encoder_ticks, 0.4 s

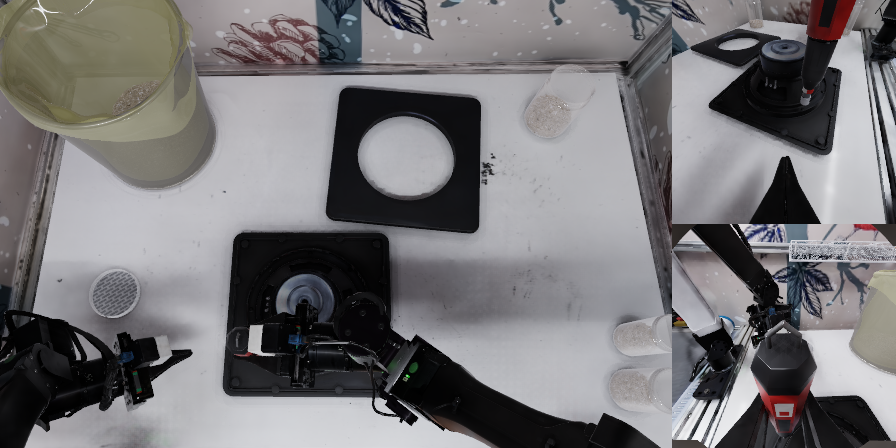R joints 55 98 46 40 -32 -7, 195 129 192, 4 99 -17, 100 -4 0, 32. L joints 31 80 29 -55 59 107, 186 246 81, 31 -80 -51, -93 -37 2, 0. Camera 147 2 848, 31 1 -95, 0 -100 -1
2675,3168,2574,2501,1686,1971,32,2396,2956,2376,1427,2725,3265,0

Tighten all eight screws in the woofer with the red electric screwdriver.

2674,3183,2557,2528,1689,1977,0,2396,2955,2376,1427,2725,3265,0
